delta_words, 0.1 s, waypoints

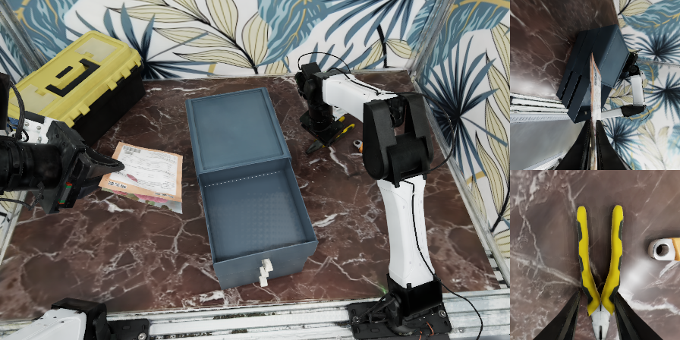R 189 762 611, 21 96 18, 65 1 -76, 47. L -206 421 280, 53 72 45, 50 -69 52, 6. Camera 777, 0 83 55, 100 0 0

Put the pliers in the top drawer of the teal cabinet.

R up 2 near 2 tipaway 0 close 46 L right 0 tipaway 0 close 6
